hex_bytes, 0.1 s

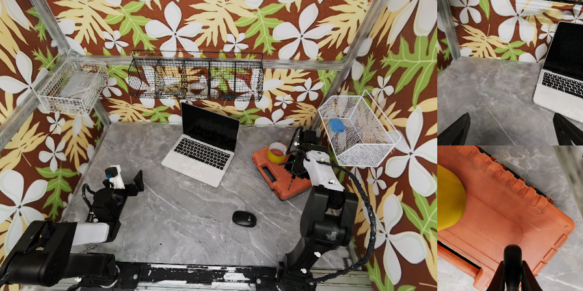R 326 779 463, 14 95 27, 86 2 -50, 17. L -360 758 443, 3 16 99, 99 -11 -1, 94. Camera 888, 0 79 61, 100 0 0

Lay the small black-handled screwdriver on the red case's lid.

8067E982E800800800DFD800800800800800800000
